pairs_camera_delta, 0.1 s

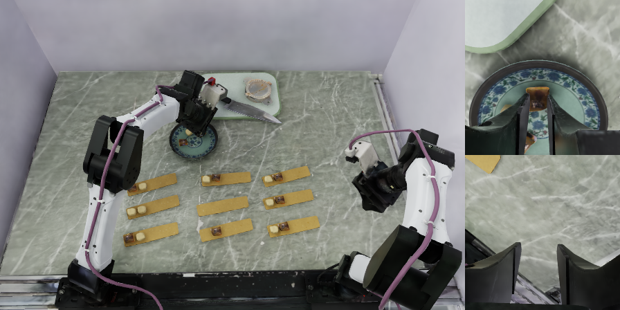R 345 111 910, -32 27 91, 65 -63 42, 40. L -98 -79 1133, 32 12 94, 76 56 -33, 20. Camera 955, 3 -52 -85

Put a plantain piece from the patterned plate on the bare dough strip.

R: position x=+0 y=+0 z=+0 grip=-1 | L: position x=+5 y=-18 z=-47 rotation rx=+0.9 ry=+1.3 rz=+2.0 grip=-2
